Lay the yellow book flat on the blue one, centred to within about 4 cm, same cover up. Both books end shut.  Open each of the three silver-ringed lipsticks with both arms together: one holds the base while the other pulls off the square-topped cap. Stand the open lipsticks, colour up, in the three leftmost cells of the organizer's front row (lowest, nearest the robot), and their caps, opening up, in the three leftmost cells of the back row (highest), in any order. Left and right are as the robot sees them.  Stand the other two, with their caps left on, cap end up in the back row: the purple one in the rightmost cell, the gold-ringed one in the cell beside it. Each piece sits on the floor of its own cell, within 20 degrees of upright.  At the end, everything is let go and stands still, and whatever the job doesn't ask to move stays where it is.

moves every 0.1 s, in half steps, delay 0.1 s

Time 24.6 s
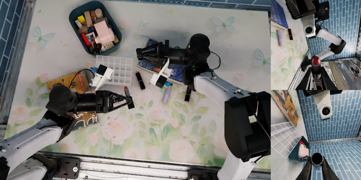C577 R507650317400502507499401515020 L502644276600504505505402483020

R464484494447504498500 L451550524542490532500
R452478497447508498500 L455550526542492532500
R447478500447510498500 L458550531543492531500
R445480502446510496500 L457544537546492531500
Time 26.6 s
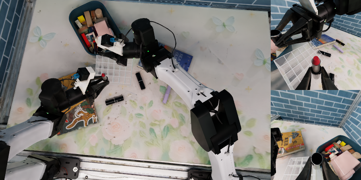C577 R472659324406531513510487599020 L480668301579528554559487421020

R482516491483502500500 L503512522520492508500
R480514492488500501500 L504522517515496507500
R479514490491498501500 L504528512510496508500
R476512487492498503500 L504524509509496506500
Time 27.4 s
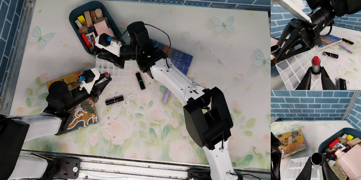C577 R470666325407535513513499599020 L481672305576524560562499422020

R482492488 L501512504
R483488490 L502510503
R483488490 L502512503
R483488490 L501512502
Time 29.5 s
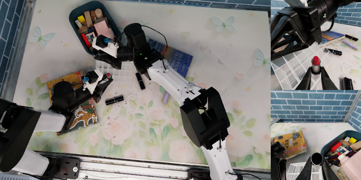C577 R467666324406532511511499599020 L481678306575527561563500422020

R505532504 L497504507
R504530502 L498508504
R502522503 L497504502
R504516502 L497498502
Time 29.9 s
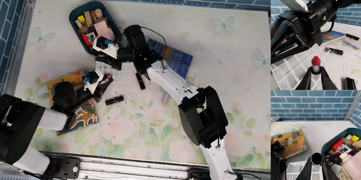C577 R467668324406533511511500599020 L481679306575526561563500422020

R504516502 L497494502
R504516502 L497494502
R504516502 L497496502
R506516501 L497496502
R506516501 L497496502
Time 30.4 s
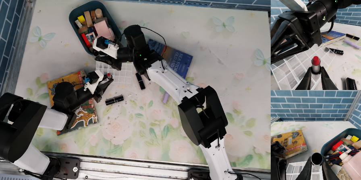C577 R467668324406532511511499599020 L482679306575525561563501422020

R503514500 L496498501
R502514499
R503514498
R503514498
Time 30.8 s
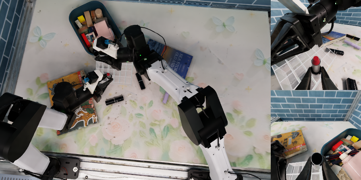C577 R467669324406532511511499599020 L481679307575525561563501422020

R503514498
R503512498
R503512498
R503512498
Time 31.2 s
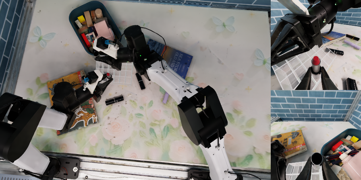C577 R467669324406532511511498599020 L481679307575525561563502422020

R503512498
R503512498
hold
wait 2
R498498501500500500514 L502502499498500501514
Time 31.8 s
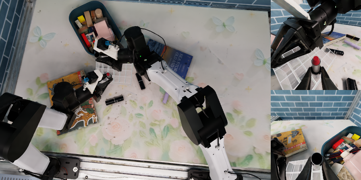C577 R467670324406533511512500599020 L481679307575524561563502422020

R498498501500500500507 L502502499498500501507
hold
R500496503
R500496500
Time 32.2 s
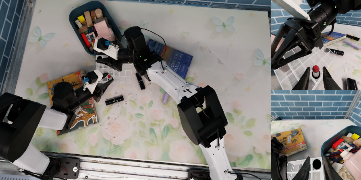C577 R467671324407534512512500599027 L481679307575524561563502422027

R499496498
R499496498
R497486500 L497470500
R498478501 L497438500
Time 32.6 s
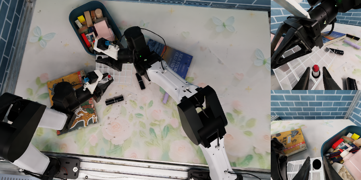C577 R467671324407534511512500599027 L481679306575526561563501422027

R497476500 L497436500
R503436500 L478442479491500511500
R506398501 L456464458474500525500
R535392498506500505500 L458480454470504531500
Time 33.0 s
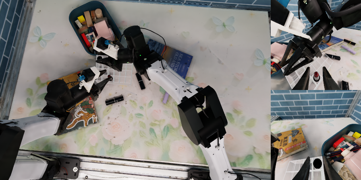C577 R468671323407537510512503599027 L480667305574524562563504423027

R559386493510498508500 L474506452470508533500
R583382493514498510500 L492548454461512535500
R567392498518498512500 L494556460463510528500
R565406492521498510500 L496534466472510527500
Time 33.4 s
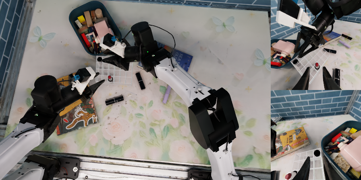C577 R477666323409539510514507599027 L475663300571541558561505421027

R564418480523496508500 L502516472481512525500
R575420472524496510500 L506508474483512529500
R553414478525496512500 L504504478489510522500
R562410484530500511500 L503508476487510524500
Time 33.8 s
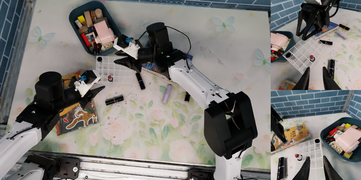C577 R490664319409540512516508598027 L475667295567556548555504417027

R565410484535500512500 L503510476488510525500
R575414475536502509500 L506508477487512526500
R557414484537500511500 L505504482490508521500
R557414487538500510500 L502508482489508522500
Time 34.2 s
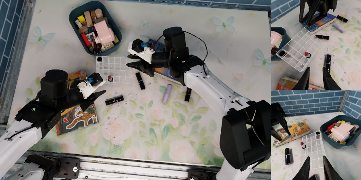C577 R500662316410541516519504598027 L476668292563565542551505414027

R561416482540500509500 L504514478486508525500
R575422475539502507500 L506514477485510527500
R559422483536502509500 L503510483487508524500
R559422486537502508500 L499514481487508524500
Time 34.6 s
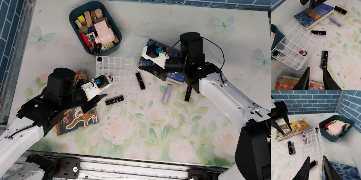C577 R511659313411540522523498597027 L477670289557574535546506411027

R560426481539500507500 L501516480486510525500
R573430471538500505500 L504516478483512529500
R560430481535500505500 L503512483487508524500
R560430481535500505500 L499514481487508524500
